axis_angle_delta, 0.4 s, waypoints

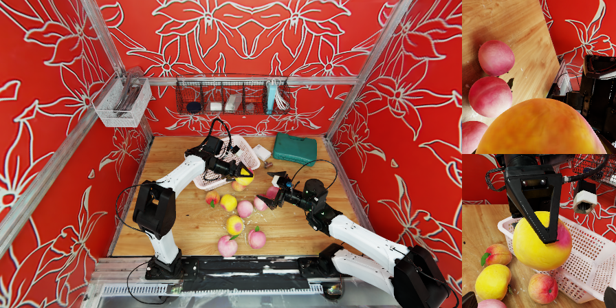R 252 -67 221, 52 84 -14, 85 -48 23, 98. L 302 9 208, -12 -89 -45, -34 -39 86, 75. Camera -132 74 869, 65 -1 -76, -1 -100 0

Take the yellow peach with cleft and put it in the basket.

right position: 5.3 7.9 -1.1; rotation: -0.01 -0.65 -0.76 0.8
left gripper: 3.5
